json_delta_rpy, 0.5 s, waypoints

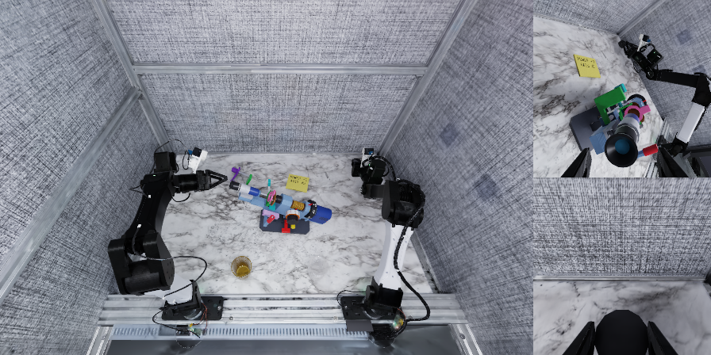R 622 -399 78, 97 0 -26, 0 -100 0, 41. L 355 215 270, 37 -87 -31, -46 -47 76, 53. Camera -132 55 878, 63 0 -78, 0 -100 0

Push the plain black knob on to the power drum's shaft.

{"right": {"position": {"x": -0.3, "y": -0.4, "z": -4.3}, "grip": 0.29}, "left": {"position": {"x": 0.0, "y": -0.2, "z": -0.1}, "grip": 0.57}}
